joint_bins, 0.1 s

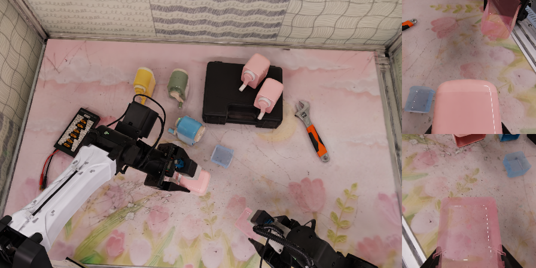R joints 56 39 33 -40 2 1, 133 -113 147, 40 55 -73, 81 -58 0, 54. L joints -24 93 69 -52 48 77, 247 59 164, -17 -76 -63, -96 26 -5, 54. Camera 77 22 911, 35 1 -94, 5 -100 0

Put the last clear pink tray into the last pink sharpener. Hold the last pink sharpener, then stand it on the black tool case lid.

128 128 128 128 127 128 36 126 133 134 121 129 135 35
